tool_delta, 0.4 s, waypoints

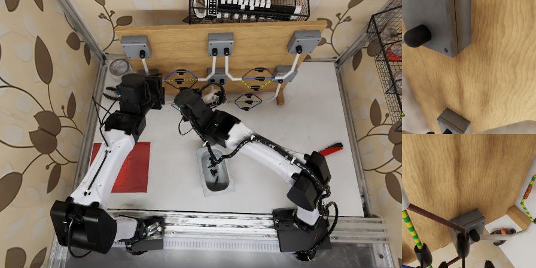R -63 652 362, -34 50 80, 3 85 -52, 27. L -143 635 396, 24 51 83, -1 -85 53, 47. Camera 886, -1 95 32, 100 1 0

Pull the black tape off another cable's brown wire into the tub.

R497496506501498500501 L496504500498499500453
